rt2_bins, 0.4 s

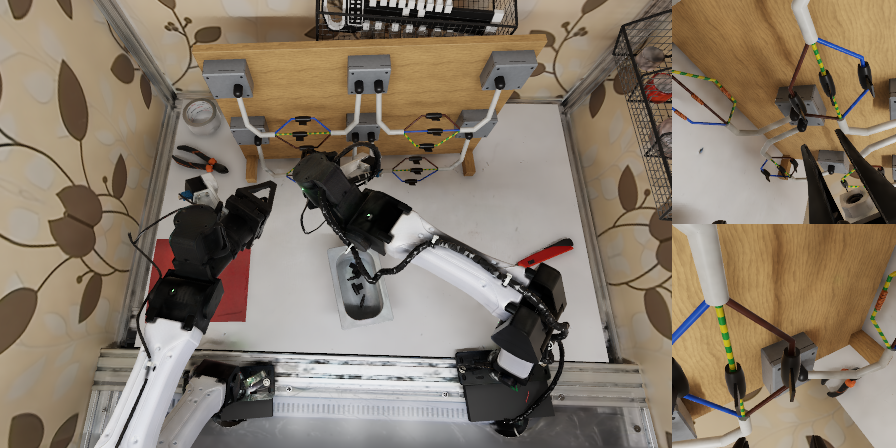R 410 92 257, 81 31 -50, -52 0 -85, 27. L 336 171 270, 79 -47 -40, 22 -39 90, 47. Camera 66 55 886, 32 -1 -95, -6 -100 -1

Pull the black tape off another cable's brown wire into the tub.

0 128 128 128 128 128 128 182 173 131 141 97 160 169 131
